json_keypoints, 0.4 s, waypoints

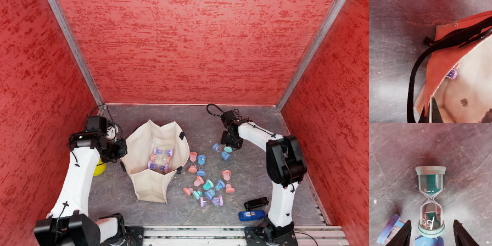R 421 -201 57, 29 -12 -95, -33 -94 2, 54. L 278 294 206, 41 -24 -88, 20 -92 34, 2. Camera -120 58 888, 63 -2 -77, 0 -100 2
{"right": {"points": [386.5, -187.3, 170.9, 433.2, -166.4, 56.2, 408.6, -236.4, 57.4]}, "left": {"points": [229.3, 323.3, 311.7, 280.1, 284.1, 209.7, 275.7, 304.5, 202.1]}}

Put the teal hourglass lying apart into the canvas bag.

{"right": {"points": [405.4, -194.5, 131.7, 454.1, -172.9, 17.8, 429.6, -244.0, 18.7]}, "left": {"points": [229.3, 323.4, 311.8, 279.8, 284.9, 209.4, 275.9, 303.3, 202.5]}}
